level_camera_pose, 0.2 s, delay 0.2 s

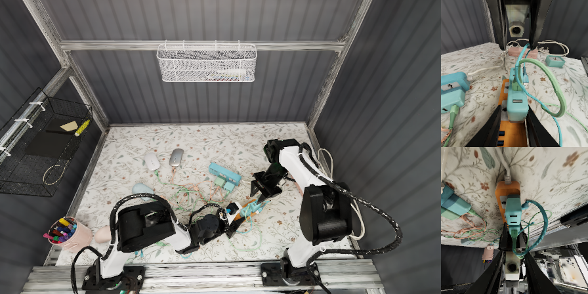R 130 745 358, -41 87 -27, 55 0 -84, 35. L 79 830 330, 81 24 54, 56 0 -83, 38. Camera 885, 0 78 63, 100 0 0
R532686339459587473555500416035 L520707332581524554556500417038

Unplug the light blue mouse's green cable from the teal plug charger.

R530690338459587473555500416030
